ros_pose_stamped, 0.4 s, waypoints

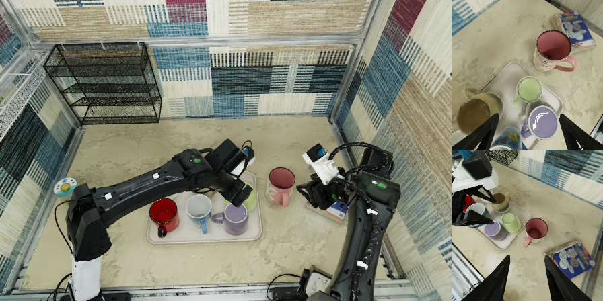R 234 -301 248, 61 43 -66, 58 -82 0, 54. L 283 -109 167, 34 -38 -86, -74 -67 0, 91. Camera -152 -79 870, 63 -1 -77, -3 -100 -2
right_pose: {position: {x: 0.2344, y: -0.3014, z: 0.2479}, orientation: {x: -0.870, y: -0.275, z: -0.390, w: 0.125}}
right_gripper: {position: 0.0545}
left_pose: {position: {x: 0.2830, y: -0.1094, z: 0.1673}, orientation: {x: 0.880, y: -0.393, z: 0.242, w: 0.108}}
left_gripper: {position: 0.0913}

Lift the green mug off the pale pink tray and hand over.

right_pose: {position: {x: 0.2341, y: -0.3012, z: 0.2479}, orientation: {x: -0.870, y: -0.274, z: -0.391, w: 0.125}}
right_gripper: {position: 0.0557}
left_pose: {position: {x: 0.3078, y: -0.1451, z: 0.0810}, orientation: {x: 0.882, y: -0.391, z: 0.240, w: 0.110}}
left_gripper: {position: 0.0917}
